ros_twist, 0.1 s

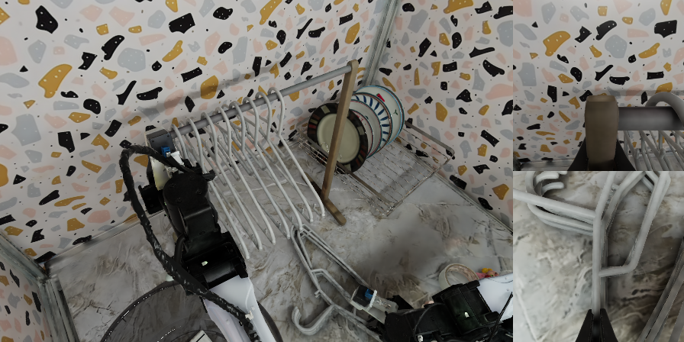R 172 -15 50, 43 21 -88, 42 -91 -1, 6. L 568 250 416, 100 -7 -1, -7 -100 -1, 17. Camera 134 338 870, 52 -37 -77, -56 -83 1

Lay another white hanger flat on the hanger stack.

right_twist: {linear: {x: -0.001, y: -0.006, z: -0.006}, angular: {x: 0.00, y: 0.00, z: 0.00}}
right_gripper: {position: 0.000}
left_twist: {linear: {x: 0.000, y: 0.000, z: 0.000}, angular: {x: 0.00, y: 0.00, z: 0.00}}
left_gripper: {position: 0.000}
